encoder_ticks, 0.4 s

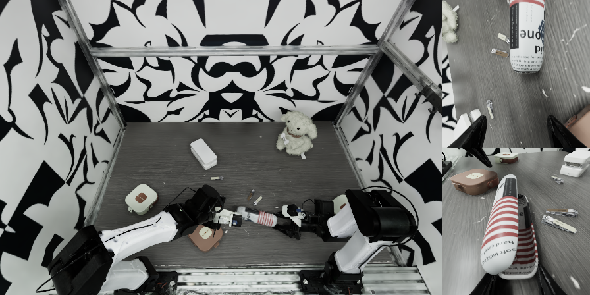R joints -2 100 10 34 -65 -52, 207 -156 16, 25 90 -36, 96 -27 -1, 43. L joints -47 73 35 -7 -2 64, 228 54 93, 47 -50 -73, -76 20 -62, 63. Camera -122 67 885, 63 -1 -78, -1 -100 1
2031,3182,2158,2434,1310,1456,43,1510,2878,2451,1963,2029,2775,63

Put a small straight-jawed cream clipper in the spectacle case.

2031,3182,2158,2434,1310,1456,0,1682,3078,2674,1732,2184,2821,63
